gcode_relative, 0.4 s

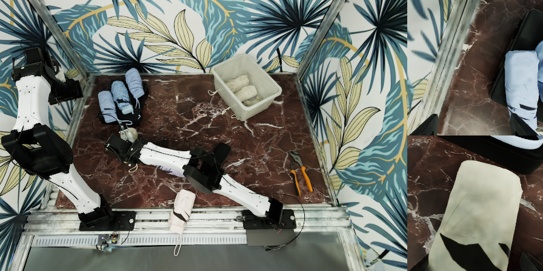R 304 259 20, 55 32 -77, 43 -90 -7, 85. L 439 462 201, 40 15 -91, 34 -94 0, 71. Camera -98 -43 881, 47 -2 -88, -1 -100 1

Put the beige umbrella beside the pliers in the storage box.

T1 G91 G1 X2.5 Y-0.6 Z0.0 A0.4 B-0.2 C0.4 S85.0
T2 G91 G1 X0.0 Y0.0 Z0.0 A0.0 B0.0 C0.0 S71.9
